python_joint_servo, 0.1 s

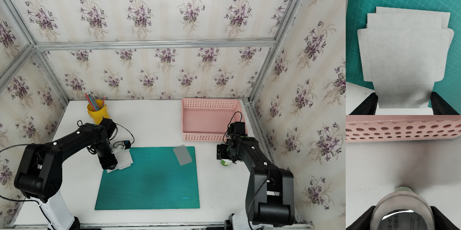R joints -7 89 53 -36 0 0, 323 -336 61, 33 -3 -94, -10 -99 0, 71. L joints -16 106 71 -55 0 48, 312 220 38, -1 0 -100, -89 -45 0, 68. Camera -115 -77 881, 64 0 -76, -1 -100 0
right.servo_j([-0.123, 1.549, 0.932, -0.633, 0.006, -0.004])
right.gripper.move(0.071)
left.servo_j([-0.271, 1.846, 1.234, -0.966, -0.001, 0.843])
left.gripper.move(0.068)

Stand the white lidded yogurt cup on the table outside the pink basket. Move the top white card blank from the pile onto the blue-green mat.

right.servo_j([-0.126, 1.552, 0.919, -0.583, 0.002, -0.006])
right.gripper.move(0.067)
left.gripper.move(0.065)
